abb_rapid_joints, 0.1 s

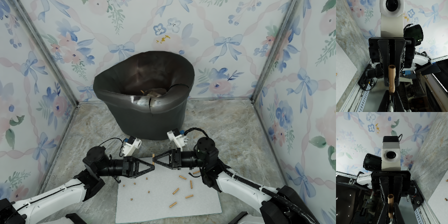R joints 34 73 33 39 -56 71, 204 -3 252, 1 100 -1, 31 -1 -95, 6. L joints -33 67 26 40 56 -70, 178 17 244, -1 -100 0, -30 0 95, 6. Camera -115 -73 876, 66 3 -75, 0 -100 -4
T_ROB_R: MoveAbsJ [33.8,73.0,32.5,39.5,-55.9,70.8], vmax, fine, tool0;
T_ROB_R: g_MoveTo 6.4;
T_ROB_L: MoveAbsJ [-33.0,66.9,26.4,39.5,56.3,-70.5], vmax, fine, tool0;
T_ROB_L: g_MoveTo 5.6;

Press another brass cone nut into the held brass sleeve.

T_ROB_R: MoveAbsJ [33.8,73.0,32.5,39.5,-55.9,70.9], vmax, fine, tool0;
T_ROB_R: g_MoveTo 0.0;
T_ROB_L: MoveAbsJ [-33.0,67.0,26.2,39.8,56.3,-71.0], vmax, fine, tool0;
T_ROB_L: g_MoveTo 24.7;
